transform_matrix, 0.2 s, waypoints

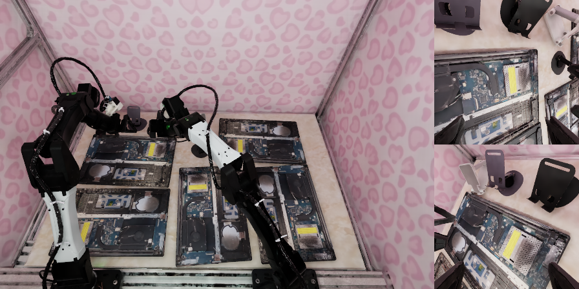R 510 129 133, 41 62 -67, 40 -78 -47, 91. L 503 265 134, 24 -48 -84, -13 -88 47, 90. Camera -139 -80 882, 62 -2 -79, -1 -100 2
right matrix: 0.819 0.402 0.408 0.510 0.079 -0.784 0.615 0.129 0.568 -0.472 -0.674 0.133; gripper: 0.091
left matrix: 0.962 -0.131 0.238 0.503 0.000 -0.875 -0.484 0.265 0.272 0.466 -0.842 0.134; gripper: 0.090

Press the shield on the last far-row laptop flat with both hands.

done
